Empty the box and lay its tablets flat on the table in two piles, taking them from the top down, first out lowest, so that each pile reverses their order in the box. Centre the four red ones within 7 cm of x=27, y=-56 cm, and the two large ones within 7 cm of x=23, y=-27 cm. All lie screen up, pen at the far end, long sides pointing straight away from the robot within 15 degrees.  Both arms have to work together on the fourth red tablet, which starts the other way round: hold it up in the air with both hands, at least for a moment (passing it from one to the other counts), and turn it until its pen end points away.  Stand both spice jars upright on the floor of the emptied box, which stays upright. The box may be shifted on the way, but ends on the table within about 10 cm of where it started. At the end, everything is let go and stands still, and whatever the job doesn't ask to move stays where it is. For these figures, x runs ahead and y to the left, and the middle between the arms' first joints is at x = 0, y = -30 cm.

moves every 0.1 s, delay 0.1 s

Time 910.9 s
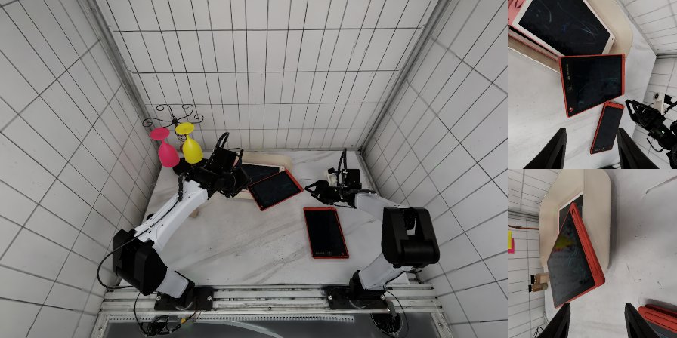C551 R562693376430555545559580493050 L494661366545577545572438533047

R496491501504512526500 L498466484503511482500
R496491503505513526500 L497466483503512482500
R495494506505513525500 L497466482503512482500
R495498507503513525500 L497465481504512482500
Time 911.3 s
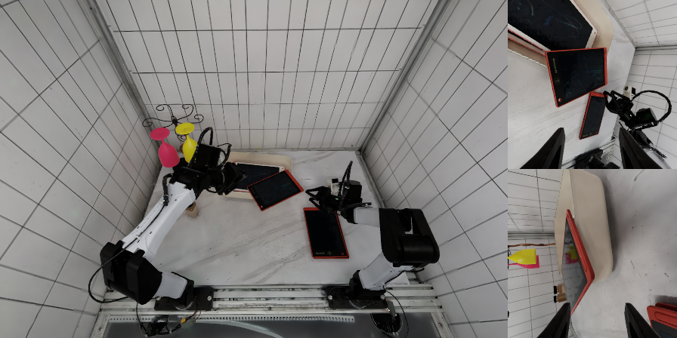C551 R562698374428540556535592480050 L490652365561567543562426527049

R494492510506509519500 L498465479504513482500
R492485512509505513500 L497465478504513482500
R491480513511502508500 L497465478504513482500
R491484511510500506500 L497466477504513482500
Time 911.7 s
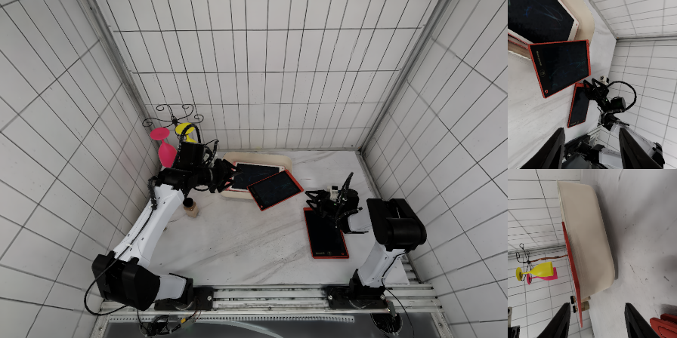C551 R560700376428529563519596478050 L487644362573555539551417522049

R486491514510500506500 L501473479504511486500
R480494518510499506500 L504481482503509491500
R476493523512499507500 L506487486503507494500
R476489525514500508500 L505490489503505496500
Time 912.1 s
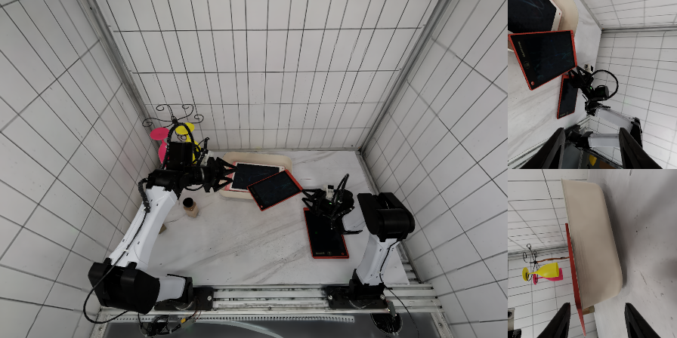C551 R556702379427524563514597479050 L486639359580548535544412519049

R485485519513500506488 L504491491503504497500
R493484511510501504488 L503492492503503497500
R498486504507500502493 L503492492503503498500
R499490501505500501500 L502492492503503498500
